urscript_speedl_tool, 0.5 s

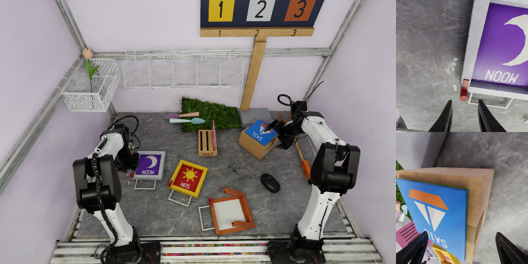R 361 762 587, -32 89 33, 60 46 -66, 90. L -310 807 437, -4 100 -2, 99 4 11, 33. Camera 877, 0 77 63, 100 0 0

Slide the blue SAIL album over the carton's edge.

speedl(in_tool([-0.001, 0.000, 0.002, 0.00, 0.00, -0.01]), a=5) # right
rq_move(1) # right
speedl(in_tool([-0.015, -0.011, 0.001, -0.03, -0.02, 0.18]), a=5) # left
rq_move(160) # left
